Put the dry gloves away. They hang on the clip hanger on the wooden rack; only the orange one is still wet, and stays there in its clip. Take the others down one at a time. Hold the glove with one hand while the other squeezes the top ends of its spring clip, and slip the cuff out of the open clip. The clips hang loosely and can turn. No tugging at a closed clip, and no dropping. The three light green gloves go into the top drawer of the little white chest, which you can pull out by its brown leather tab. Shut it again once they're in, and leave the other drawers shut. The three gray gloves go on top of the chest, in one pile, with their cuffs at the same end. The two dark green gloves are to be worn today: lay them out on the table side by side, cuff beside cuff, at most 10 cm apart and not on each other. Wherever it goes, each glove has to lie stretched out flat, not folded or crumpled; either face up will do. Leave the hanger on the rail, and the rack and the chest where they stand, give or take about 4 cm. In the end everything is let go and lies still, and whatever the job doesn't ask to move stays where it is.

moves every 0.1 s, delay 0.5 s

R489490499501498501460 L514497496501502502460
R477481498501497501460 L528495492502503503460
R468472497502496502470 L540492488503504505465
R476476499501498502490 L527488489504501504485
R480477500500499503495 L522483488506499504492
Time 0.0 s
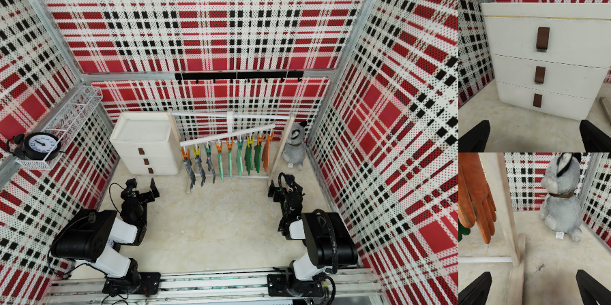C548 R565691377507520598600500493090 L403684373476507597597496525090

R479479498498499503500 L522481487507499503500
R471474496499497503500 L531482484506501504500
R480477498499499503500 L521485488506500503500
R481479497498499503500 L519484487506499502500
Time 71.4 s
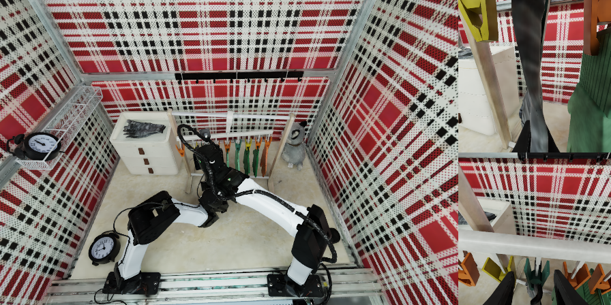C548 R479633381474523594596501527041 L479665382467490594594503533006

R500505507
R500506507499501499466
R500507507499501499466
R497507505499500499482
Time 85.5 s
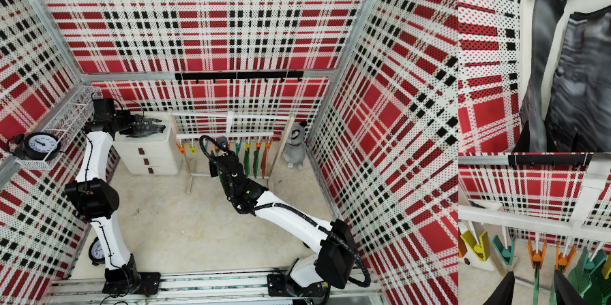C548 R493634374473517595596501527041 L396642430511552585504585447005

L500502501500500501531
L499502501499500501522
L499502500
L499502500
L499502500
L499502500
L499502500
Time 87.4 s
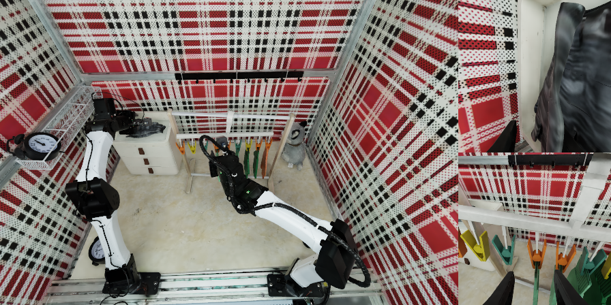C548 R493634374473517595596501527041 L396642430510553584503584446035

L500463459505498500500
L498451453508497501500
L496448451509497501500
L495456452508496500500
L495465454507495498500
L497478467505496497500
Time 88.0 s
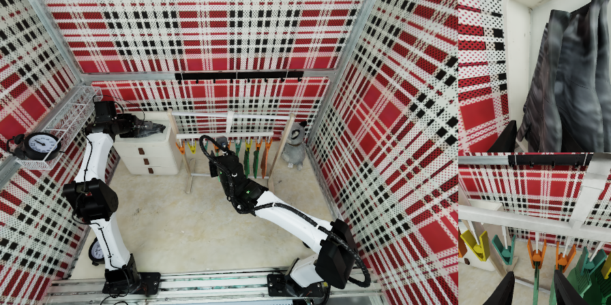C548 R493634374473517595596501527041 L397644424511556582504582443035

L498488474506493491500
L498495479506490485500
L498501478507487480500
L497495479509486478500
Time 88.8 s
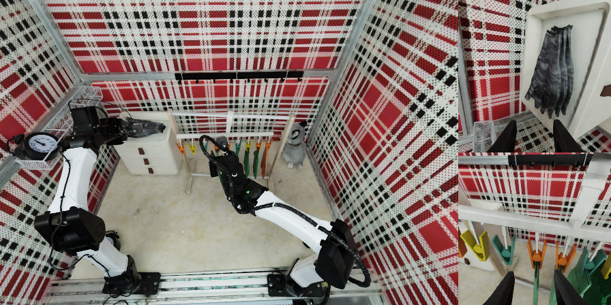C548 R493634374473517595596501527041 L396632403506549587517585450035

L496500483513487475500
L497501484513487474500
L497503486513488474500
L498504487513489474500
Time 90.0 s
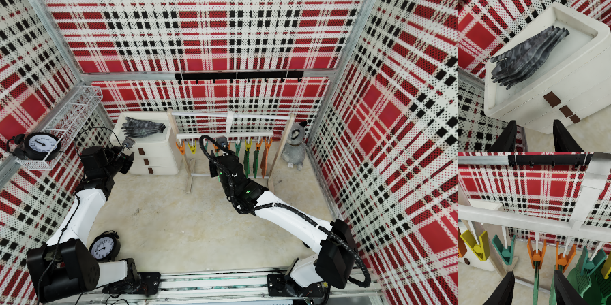C548 R493634374473517595596501527041 L397652388502533594583552480035

L503508502509495480500
L502504500508497486500
L502502500507497489500
L502501500507498491500
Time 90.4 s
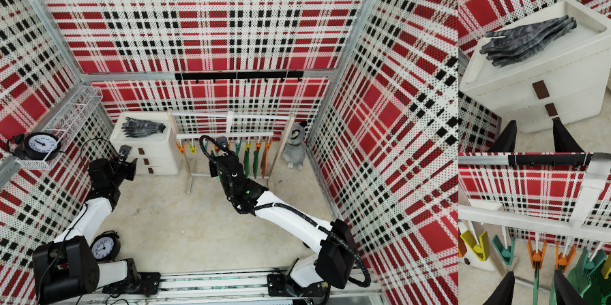C548 R493634374473517595596501527041 L397661387501528596595530491035

L503504500505498491500
L503507499504498492500
L503506498504498492500
L502506498504498493500
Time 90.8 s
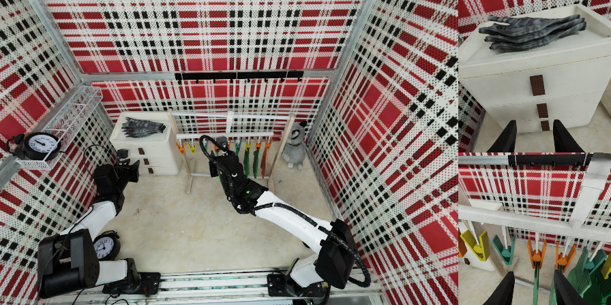C548 R493634374473517595596501527041 L397665388501524597599514496035

L502506498503498493500
L502503498503499495500
L502501497503499496500
L502499496503499498500
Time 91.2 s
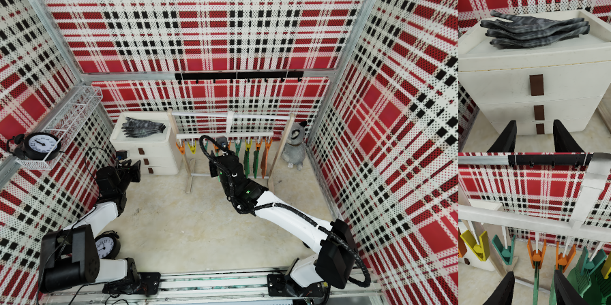C548 R493634374473517595596501527041 L398667389501522598600506498035

L502500496
L502501496
L501501496
L501500497
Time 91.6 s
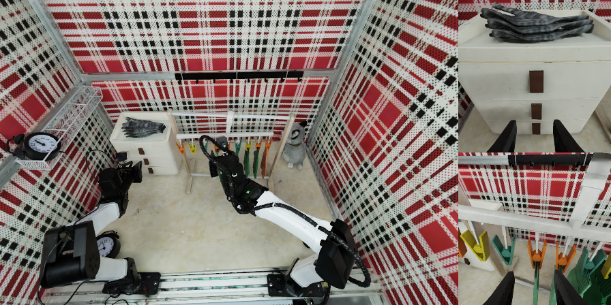C548 R493634374473517595596501527041 L398668389501521598600501499035

L501497498
L501496499
L500497499
L500497499
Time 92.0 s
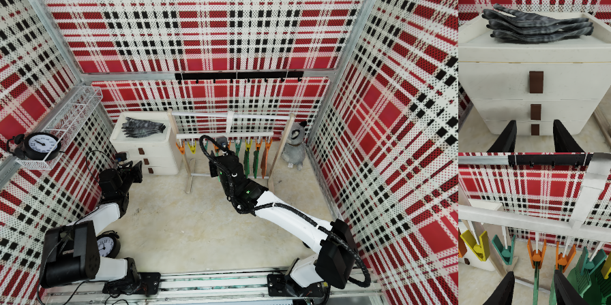C548 R493634374473517595596501527041 L398669388501520598600500499035

L500498499
L500498499
L500498499
hold
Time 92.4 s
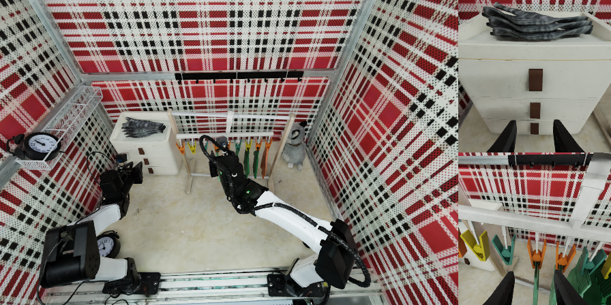C548 R493634374473517595596501527041 L398669388500519598600500500035

hold
hold
hold
hold
R487504494502496497460
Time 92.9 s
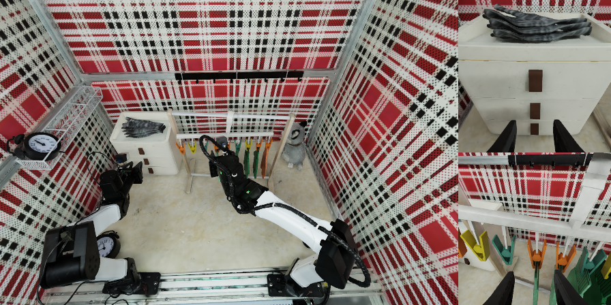C548 R493634374473517595596501527041 L398668388500519598600500500035

R473507488505492495460
R462511483507489492479
R467509487506491493500
R465512491507492492500
R463515492509492492500
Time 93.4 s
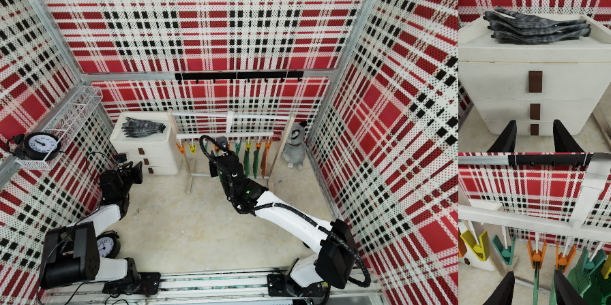C548 R493634374473517595596500527020 L398668388500519598600500500035

R457520489510491490500
R466517492508493492500
R467516494509494492500
R466515496511494492500
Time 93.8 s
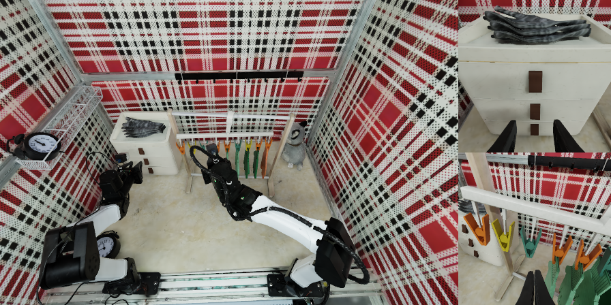C548 R483636369465514593593493536000 L398668388500519598600500500035

R459521494512492490500
R469519495509494492500
R470520497510494491500
R468518498511493490500
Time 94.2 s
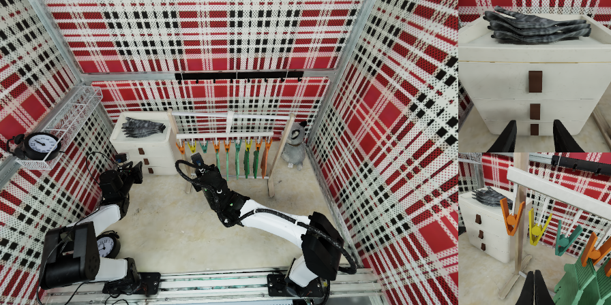C548 R473642366459511590588481543000 L398668388500519598600500500035

R463522498512492489500
R459528500512492486500
R458524502513492486500
R462514503513492489500
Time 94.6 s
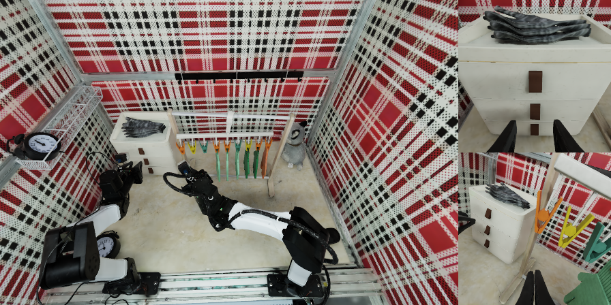C548 R464648365454508589584469546000 L398668388500519598600500500035

R462512505513492489500
R462514507513491488500
R465514507512492489500
R465521509512492487500
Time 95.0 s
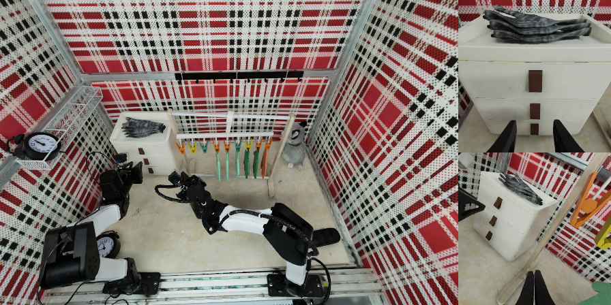C548 R454660366450508586574453547000 L398669388500519598600500500035

R466524511513492486500
R469520512511493488500
R470523513512492486500 L500501508
R471523516513492485500 L500501515499501500500
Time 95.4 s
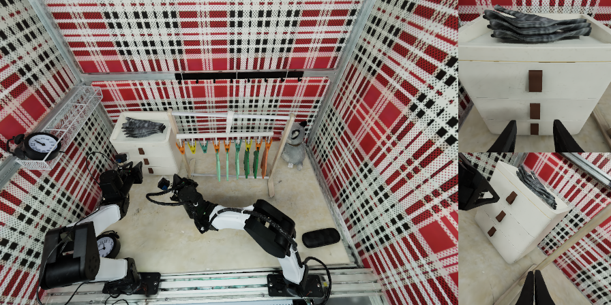C548 R445667368446507584564438546000 L398669388500519598600500500035

R475520516512493487500 L500501517
R475525518512493486500 L500500522
R474528519513492485500 L501499523500502500500
R476523516512492487500 L501499520
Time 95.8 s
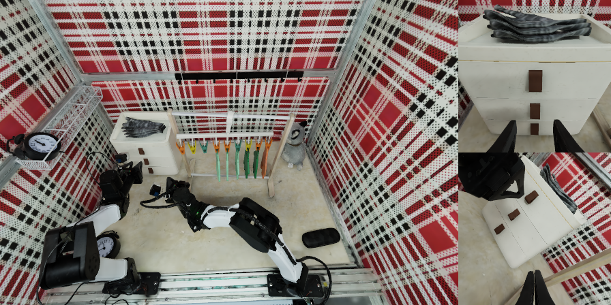C548 R436675371441508580551426544000 L398669388500519598600500500035

R477528518513492485500 L501498520
R477531520515491483500 L502498521
R480524515512492487500 L502498518
R483529517513492485500 L501498518
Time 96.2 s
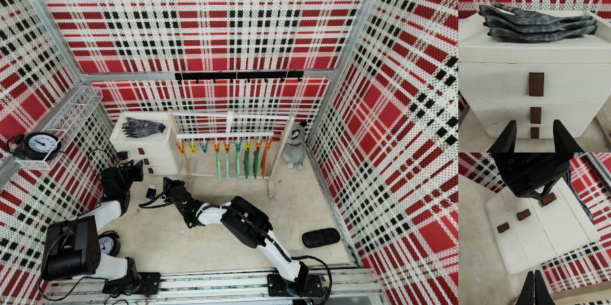C548 R429681377438507578537415537000 L398670393501521598600500499035

R483530519514492484500 L501498518501501500500
R485522528513495489500 L501498521
R492520531510498494500 L501499520
R497517523505500497500 L501499515
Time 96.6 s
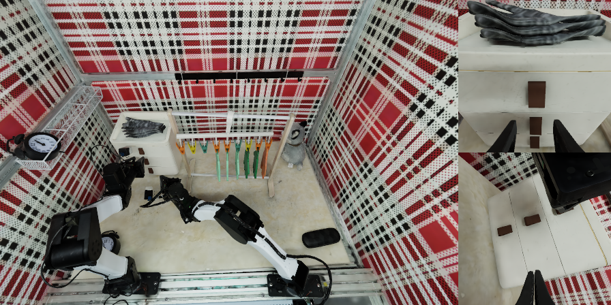C548 R423687383434505575524407527000 L398670398502521598600499498035

R498513520504500500500 L501499511
R497511518503500501500 L500499508
R497511517503500502500 L500500507
R497513514502500501500 L500500507
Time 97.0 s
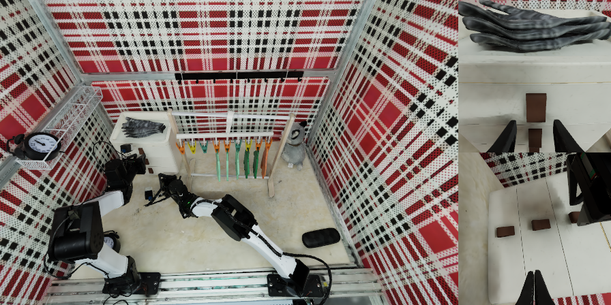C548 R419691391431502573514402516000 L398670402503521598600500497035

R498515512502500501500 L500500506
R499514512 L500500505
R499514511501500501500 L500500503
R499514510502500501500
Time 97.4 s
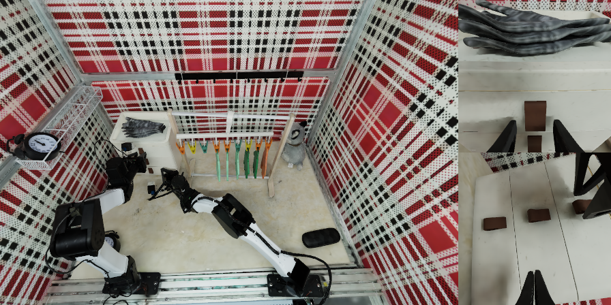C548 R420691398433497574517402511000 L399670403503520598600500497035

R499514510502500501500
R499515509502500501500
R499515507
R500513504
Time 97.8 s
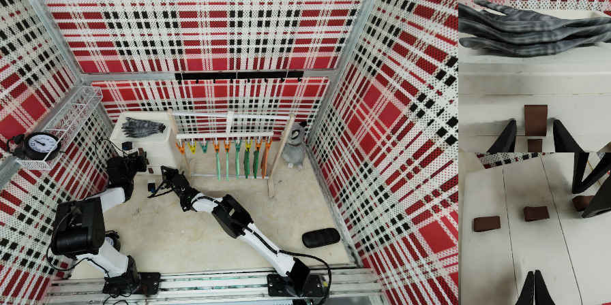C548 R420691401434494575519402509000 L398670404503521598600500497035

R499513502
R499512501
R499512501 L500499500500501500464
R499512501 L501499500500501500464
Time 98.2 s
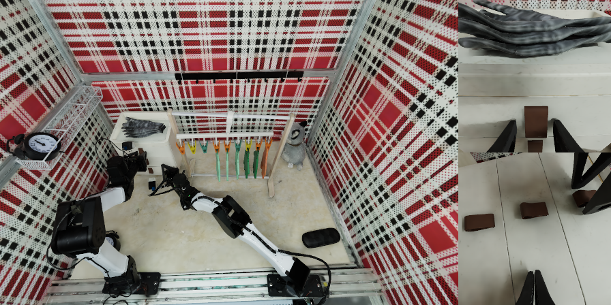C548 R419691404435490576522403506000 L398670405503521598600500497035

R499511501 L500499500500500500481
R500509501 L499499500500500500481
R500503501 L500499500500500500481
hold
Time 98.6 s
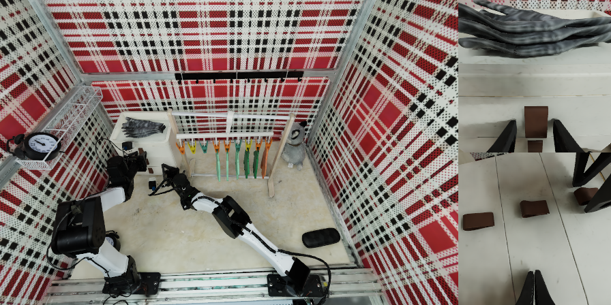C548 R419692404435490576522403506000 L399670405503521598600500497019

R500496500
R500497500
hold
hold
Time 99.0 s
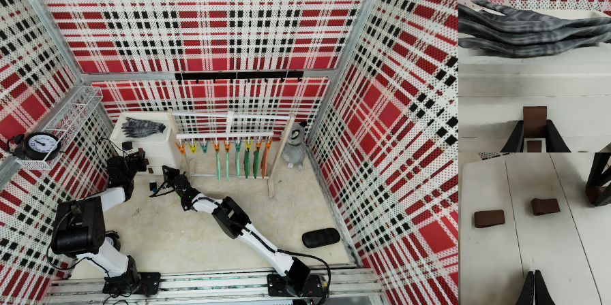C548 R419696404435492575521402507000 L399670405503521598600500497019

L499497492
L499495485
L499494479
L501494476
